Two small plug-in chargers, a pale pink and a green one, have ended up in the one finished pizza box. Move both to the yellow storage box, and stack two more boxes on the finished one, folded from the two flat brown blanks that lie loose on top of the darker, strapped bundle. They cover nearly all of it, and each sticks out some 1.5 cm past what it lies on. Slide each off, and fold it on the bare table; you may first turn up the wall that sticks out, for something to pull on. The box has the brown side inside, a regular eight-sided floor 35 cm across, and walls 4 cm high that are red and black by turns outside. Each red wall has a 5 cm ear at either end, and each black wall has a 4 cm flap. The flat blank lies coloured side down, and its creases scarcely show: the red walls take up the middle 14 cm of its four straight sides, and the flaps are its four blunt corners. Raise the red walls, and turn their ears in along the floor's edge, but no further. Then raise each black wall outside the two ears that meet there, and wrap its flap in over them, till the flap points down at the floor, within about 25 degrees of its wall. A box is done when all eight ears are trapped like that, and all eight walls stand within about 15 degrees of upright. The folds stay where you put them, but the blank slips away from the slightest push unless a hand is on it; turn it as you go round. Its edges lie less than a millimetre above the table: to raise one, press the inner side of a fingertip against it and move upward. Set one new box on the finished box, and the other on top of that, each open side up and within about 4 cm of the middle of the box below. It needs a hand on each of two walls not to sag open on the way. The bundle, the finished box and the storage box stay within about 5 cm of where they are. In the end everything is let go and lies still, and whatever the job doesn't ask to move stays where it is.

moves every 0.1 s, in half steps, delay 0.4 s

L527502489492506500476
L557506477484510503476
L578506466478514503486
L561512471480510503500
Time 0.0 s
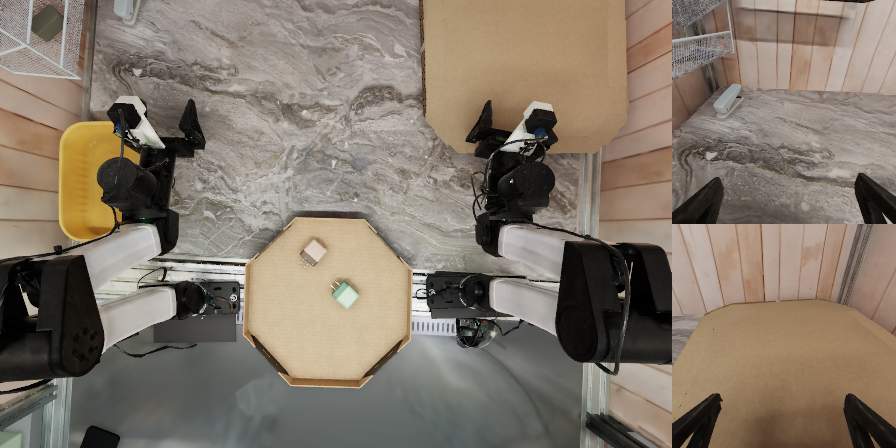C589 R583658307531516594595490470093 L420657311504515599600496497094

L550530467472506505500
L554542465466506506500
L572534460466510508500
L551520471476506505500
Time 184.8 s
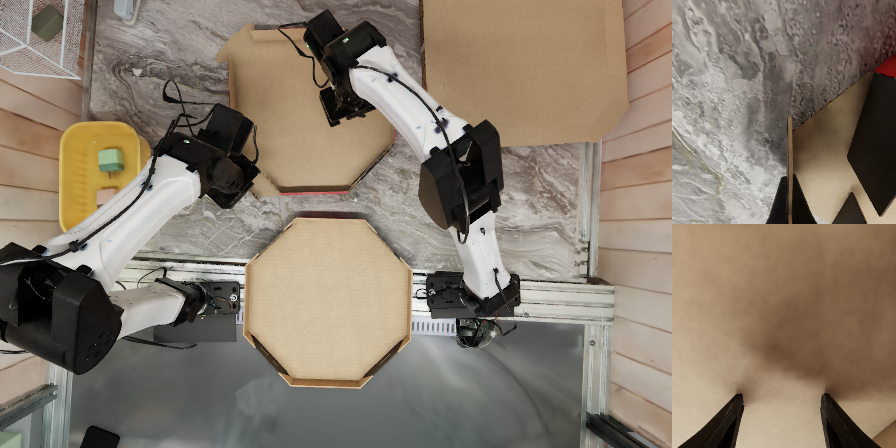C589 R505681316510599504590489542059 L450680275499600498570502571001

R494528492 L509450516470498534500
R494528492 L511456515466498536500
R494528492 L509470514468498536500
R494528492 L507480514470498534499
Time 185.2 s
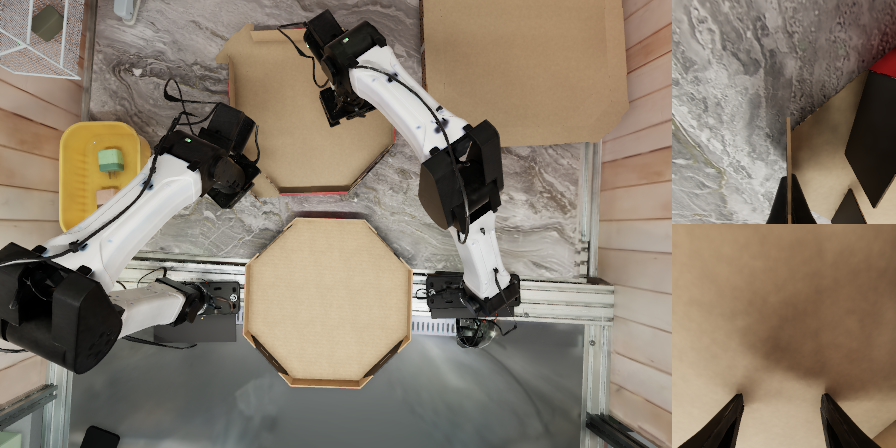C589 R505681316510599504590489542059 L451677276494600494570509571001

R494528492 L496492500477498525527
R494528492 L486496491483498519527
R494528492 L481498485489500513520
R494528492 L483496483491502510500
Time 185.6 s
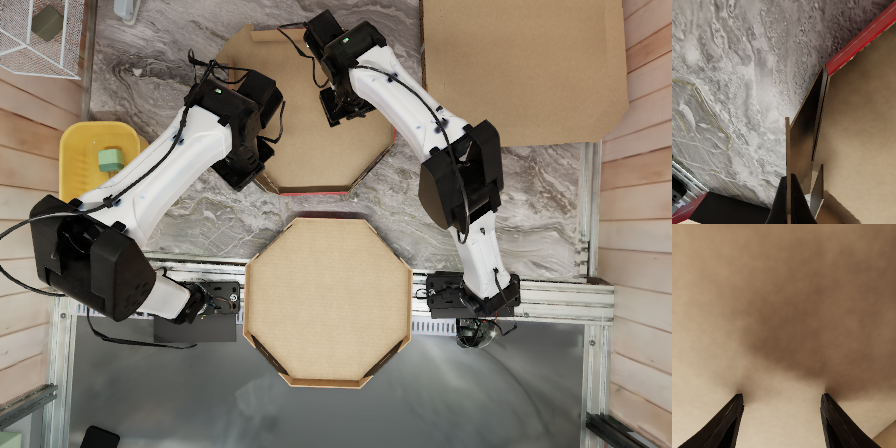C589 R505681316510599504590489542059 L456671281480596479567529568001

R494528492 L487496487490502508500
R494528492 L489498487490502507500
R494528492 L493500490504502494519
R494528492 L496504492517502481519
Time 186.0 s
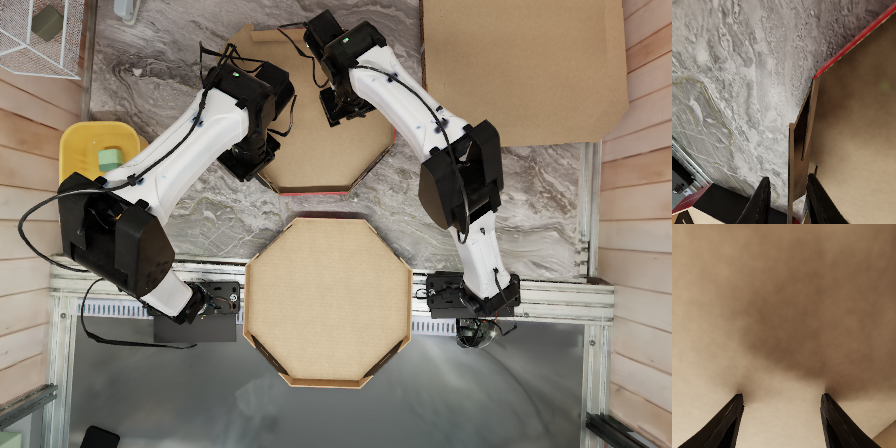C589 R505681316510599504590489542059 L456671282475594476565535568027

R494528492 L500512498531502470528
R494528492 L511512511542502460519
R494528492 L521536527546500456511
R494528492 L524562533542500458500
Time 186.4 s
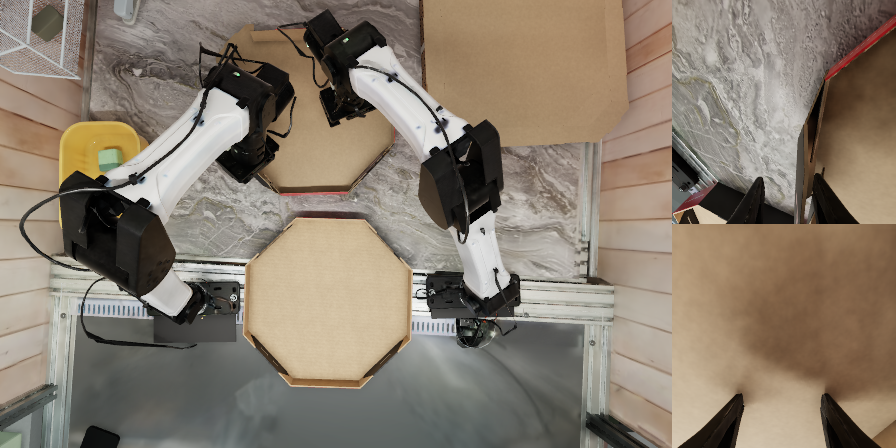C589 R505681316510599504590489542059 L454673279473593474564537567045

R494528492 L526556537532502466500
R494528492 L530536543525502473500
R494528492 L532514540517504479500
R492528494 L536496540513504483500
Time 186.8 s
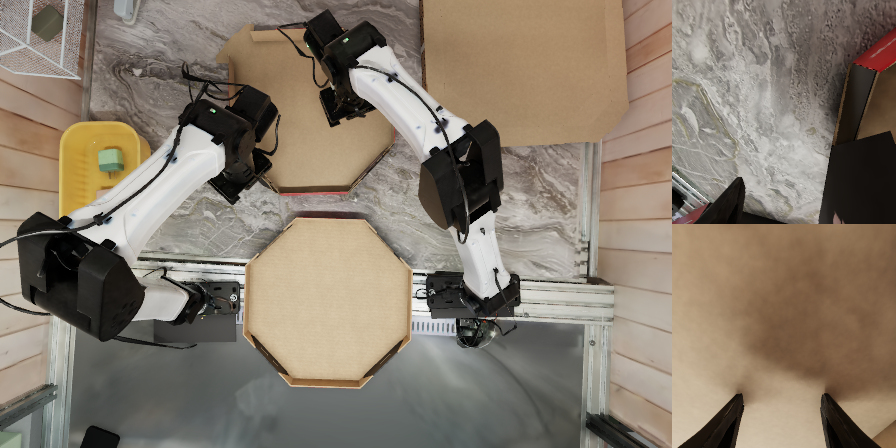C589 R505681316510599504590489542059 L452677276486598489568517571063

R492528494 L536486538507502488500
R492528494 L534482536505502490500
R492528494 L530480531503502490492
R492528494 L525484517502502492492
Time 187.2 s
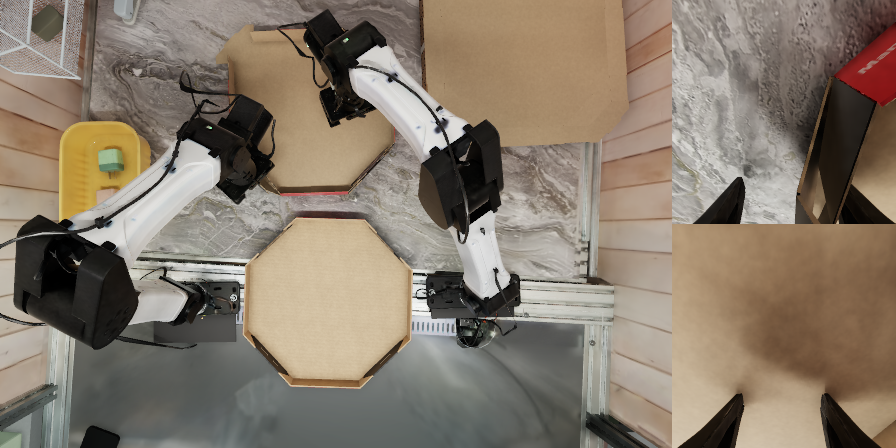C589 R505681316510599504590489542059 L454681279493600497569507572063

R492528492 L523486511500502494495
R494528494 L523488511500502494500
R494528494 L523488511500502494500
R492528492 L523492513500500494500
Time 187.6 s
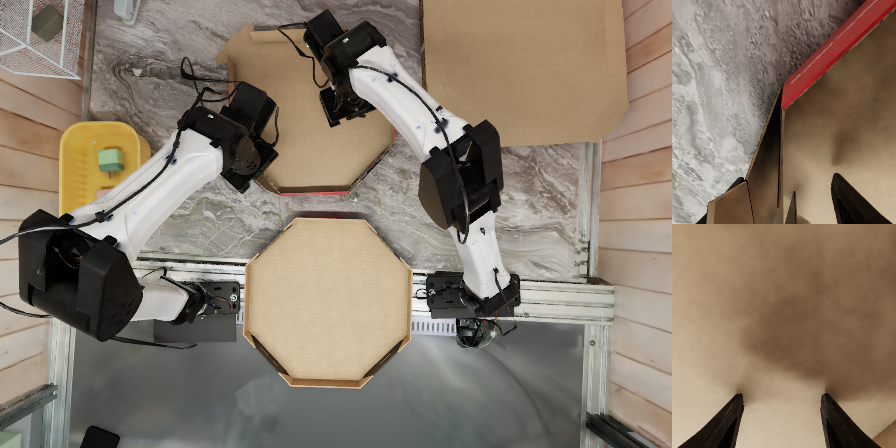C589 R505681316510599504590489542059 L457678285495600500569504572056

R492528492 L525494515502500492500
R492528494 L525496515502500492500
R494528494 L523498513502502492500
R492528494 L521498511504502492500
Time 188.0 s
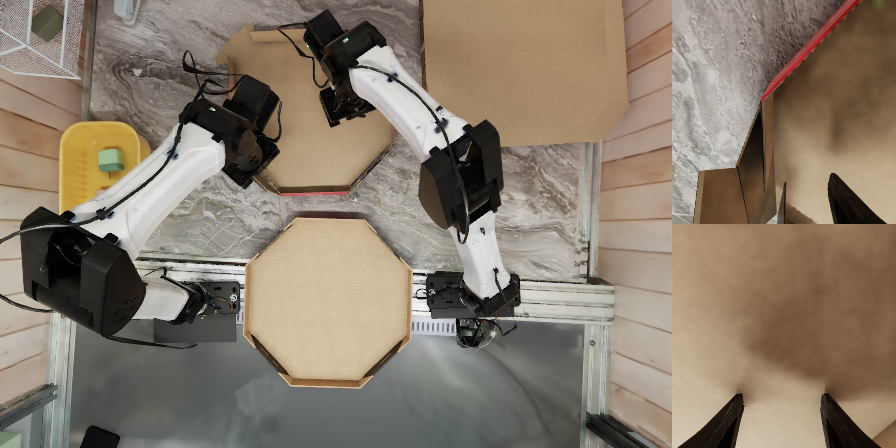C589 R505681316510599504590489542059 L458676286494600499569505572056

R492528492 L518498509504502492500
R494528494 L518498509504502492500
R492528494 L518498509504502492500
R494528494 L518498509504502492500
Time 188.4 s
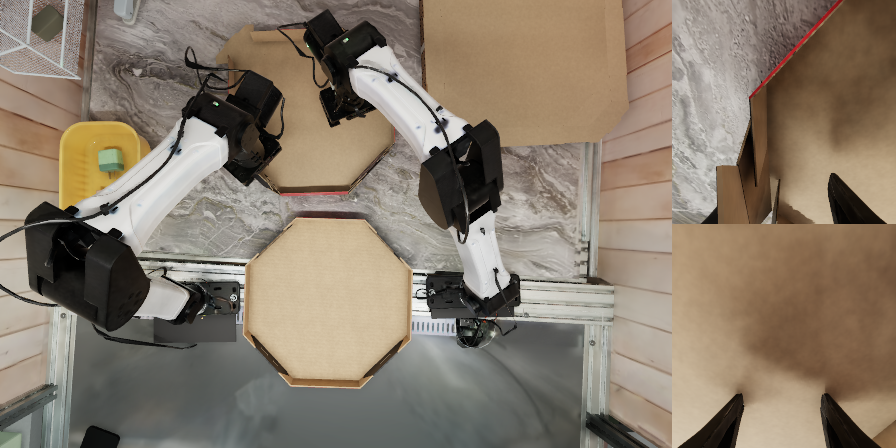C589 R505681316510599504590489542059 L459676287494600498569506572056

R494528494 L516498509504502492500
R492528492 L514500509504502492500
R492528492 L510500507504500494500
R494528494 L506500506
R494528492 L502500504
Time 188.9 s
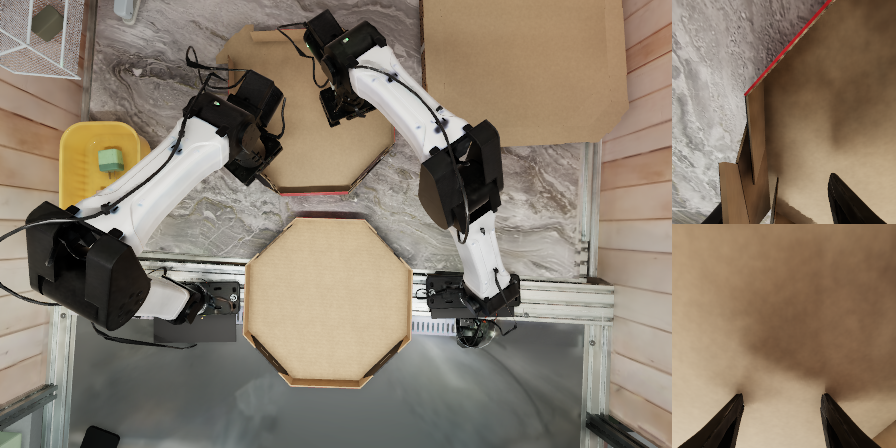C589 R505681316510599504590489542059 L460676287495600498569505572056

R492528492
R492528494
R494528494
R492528494 L500474498
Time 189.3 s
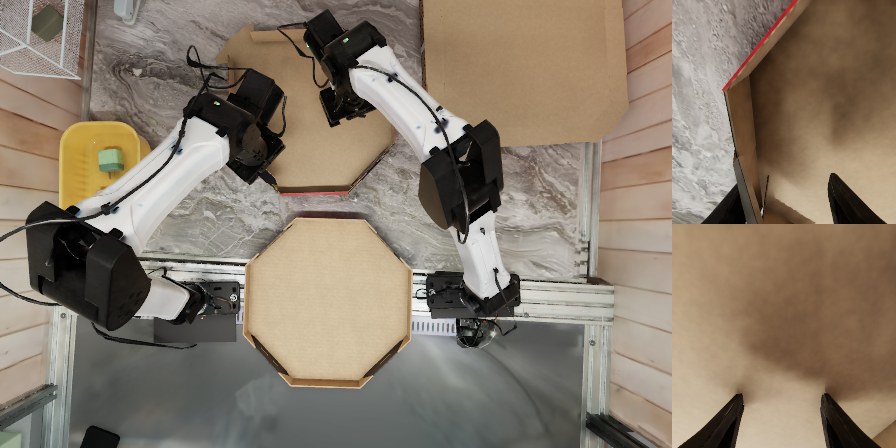C589 R505681316510599504590489542059 L462676288498600500569502572056

R494528492 L500448494
R492528492 L502424492
R492528492 L499408486500498500500
R492528494 L493410482
R494528494 L487422475496496504500
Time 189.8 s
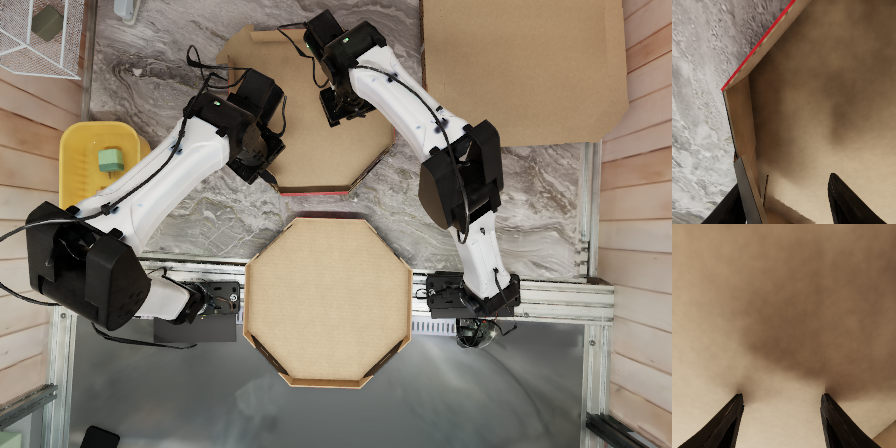C589 R505681316510599504590489542059 L462675288498600499569502572056

R492528494 L463446450492498506500
R492528494 L442462429492498506500
R492528492 L426470414492498506500
R494528494 L434478427494498506500
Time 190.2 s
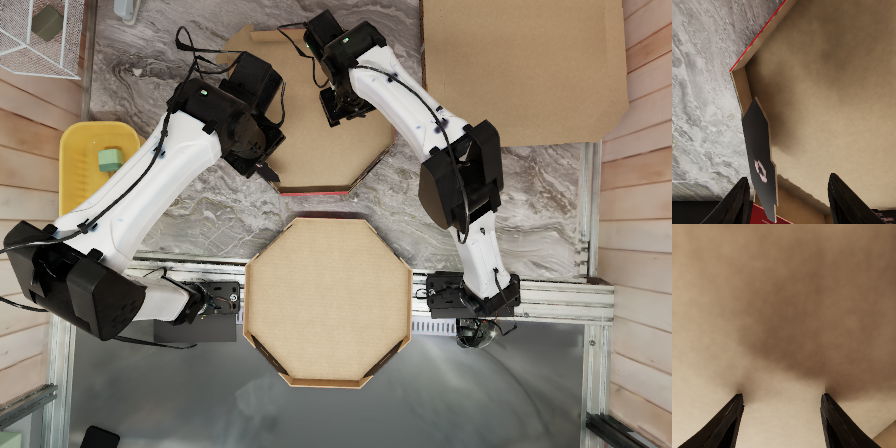C589 R505681316510599504590489542059 L464662290500600503569498572056

R494528494 L462516464494498504500
R492528494 L486554493494500504500
R492528494 L500584508494500506495
R494528494 L509590520496500504495
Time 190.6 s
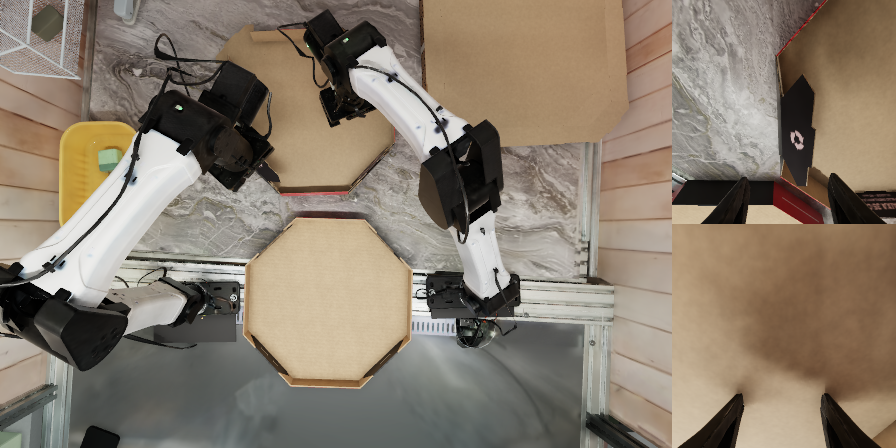C589 R505681316510599504590489542059 L458657280500600502569498572056

R492528494 L513582523
R492528492 L511566523
R492528494 L507544516
R494528494 L502540506500498502493
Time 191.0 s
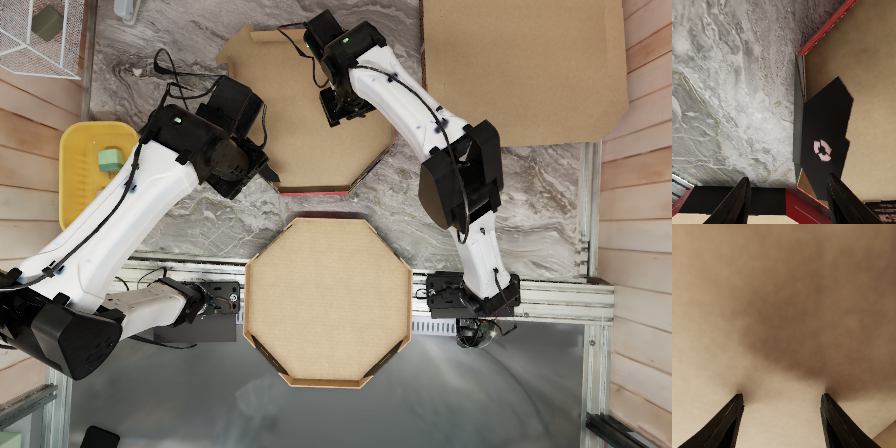C589 R505681316510599504590489542059 L457666280498600499569502572052

R492528494 L498538498498498502493
R494528492 L496540492496498504500
R494528494 L493534490494498504500
R492528494 L496530492494498504488
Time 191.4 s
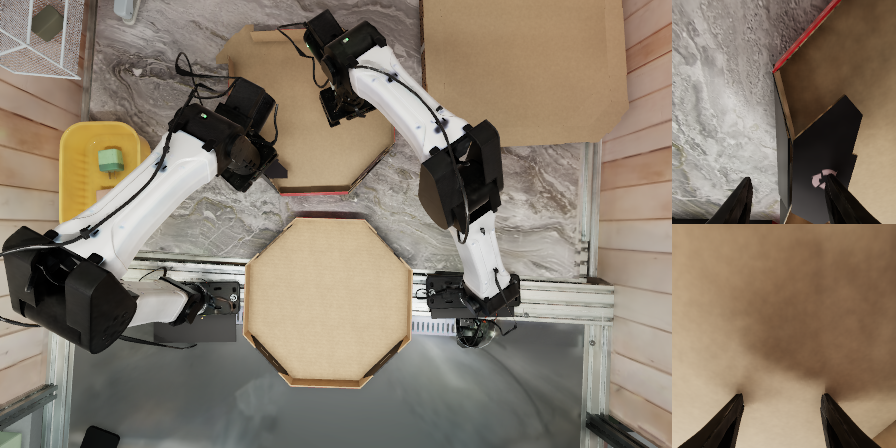C589 R505681316510599504590489542059 L460674284499600502569499572049

R494528494 L496526492494498504488
R494528494 L493522490494498504493
R492528494 L491518486494498504492
R492528492 L491512484494498504492
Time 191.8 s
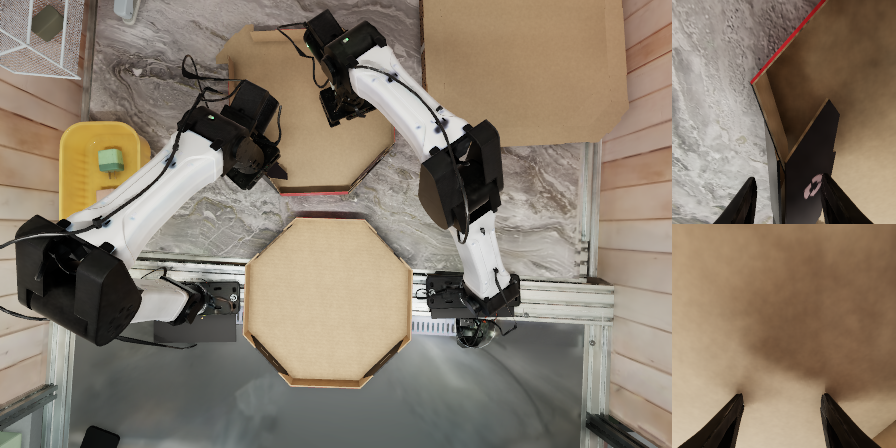C589 R505681316510599504590489542059 L460677285500600502569499572041

R494528494 L489510485494498504488
R492528494 L489506485496498504492
R492528492 L489502485496498502487
R494528494 L491496486498498500490
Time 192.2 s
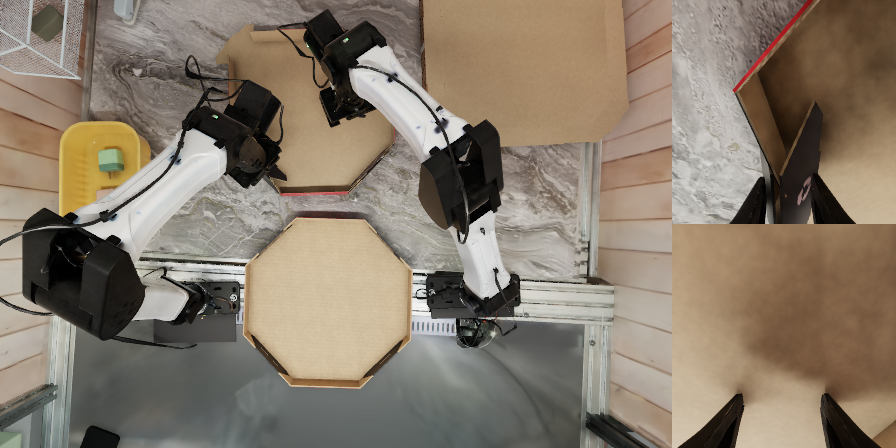C589 R505681316510599504590489542059 L460679285499600501569500572028

R494528494 L493498488500498500481
R494528492 L496500492500498500485
R492530490 L498504494500498498494
R493528490 L500502498502498498495
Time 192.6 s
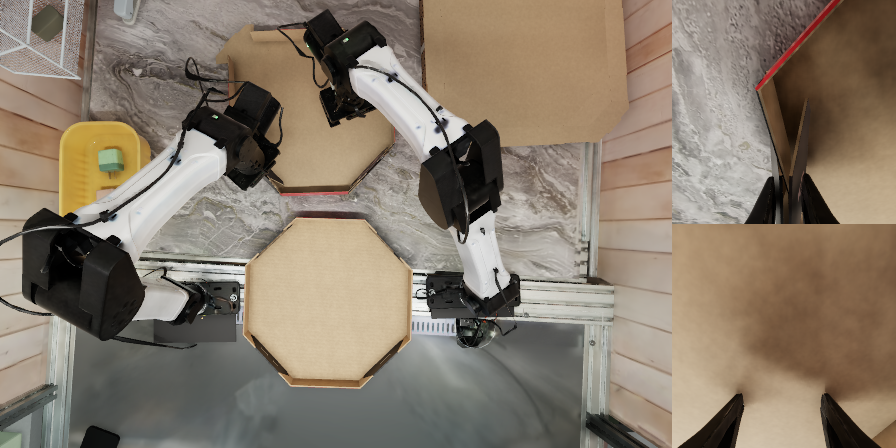C589 R506681316511599504590489542059 L459679284497600500569502572015

R493528490 L500502498502498498495
R493528490 L500502498502498498495
R493528490
R493528490
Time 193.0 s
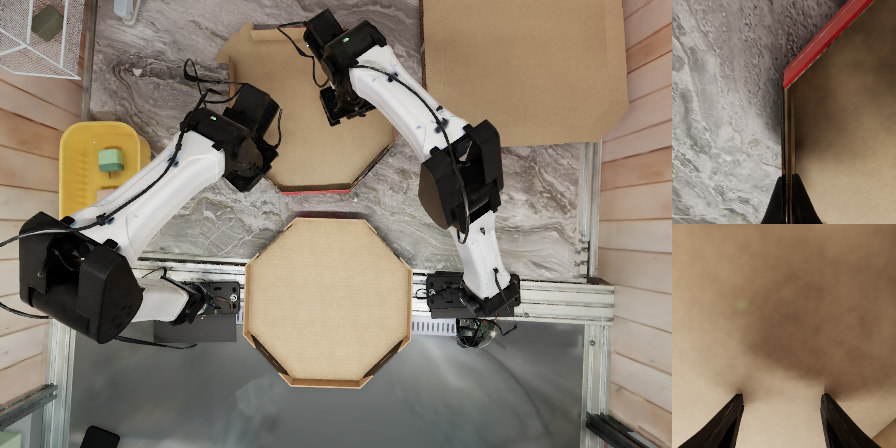C589 R506681317511599504590488542059 L459678283496600499570503572005

R493528490
R493528490
R492528490
R493528490
R493528490
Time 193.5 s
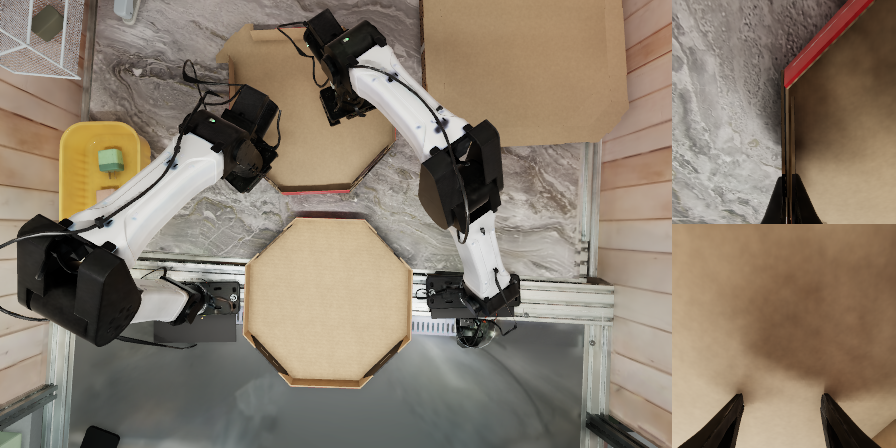C589 R506681317511599504590488542059 L459678283497600500570502572005

R493528490
R493528490
R493528490
R493528490
R493528490
R493528490
R493492490498518498500 L500476500
R492458490498534498500 L500448500
R492424492498548500500 L500422500
R492390492500554500500 L498400500
R495370490504554506500 L496416498
R501364488510554509500 L490444493
R507388480508544508500 L488468491498506506495
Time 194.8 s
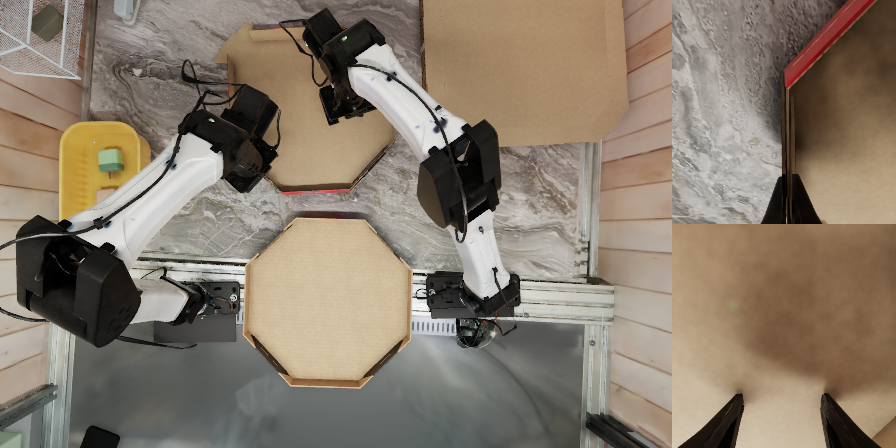C589 R505679317512599502594488533059 L459676283498600499568502573005

R518406455504540506485 L488476495498506506495
R527416435504540504485 L490476501502506504495
R532428420502540502491 L492476504504508504495
R526434425508542506500 L494478506504508502495
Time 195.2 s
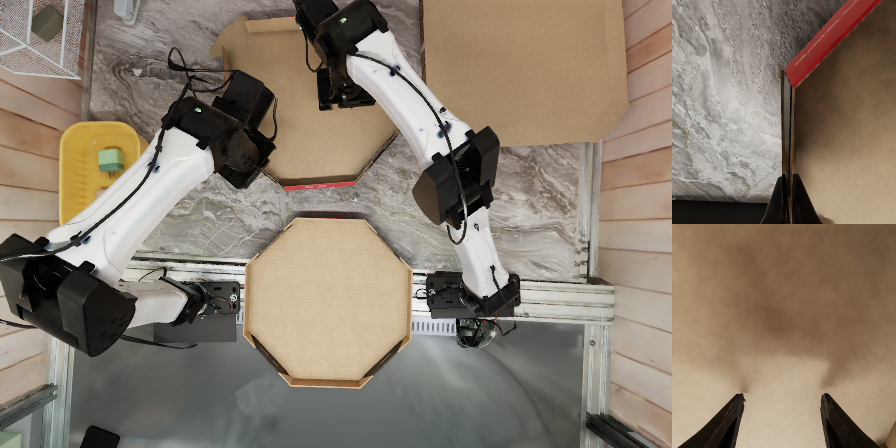C589 R505670318512599500599488510059 L460668283499600499567501575005

R523442433512544507500 L494482506504506502495
R525450435514544509500 L494488504504504502495
R523450437517544511500 L494496502
R523452437519546511500 L496500502
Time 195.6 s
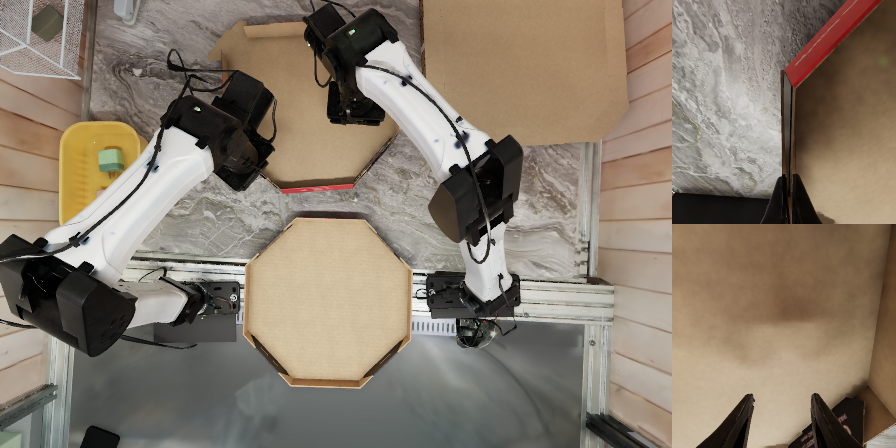C589 R511667305516598492598483494044 L459667282499600498567503574005

R521454437519544511500 L496502502
R518482453514546507500 L498502506
R513504471508546506500 L497502512504490500495
R511520481504542502500 L499502516506488500495
